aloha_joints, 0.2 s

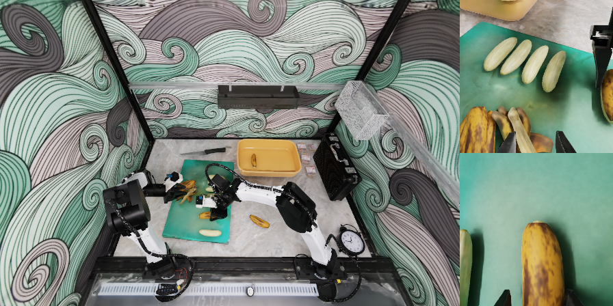R joints 56 127 93 -36 -26 -28, 216 142 34, -18 50 -85, 98 3 -19, 42. L joints 24 103 60 -56 59 98, 308 279 99, 26 -83 -50, -95 -32 3, 30. Camera -134 62 892, 65 0 -76, 0 -100 0
[0.415, 1.801, 1.045, -0.977, 1.037, 1.718, 0.32, 0.974, 2.220, 1.619, -0.631, -0.449, -0.492, 0.45]

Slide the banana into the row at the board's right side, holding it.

[0.394, 1.707, 0.931, -1.019, 1.049, 1.812, 0.33, 0.963, 2.074, 1.411, -0.365, -0.446, -0.453, 0.45]
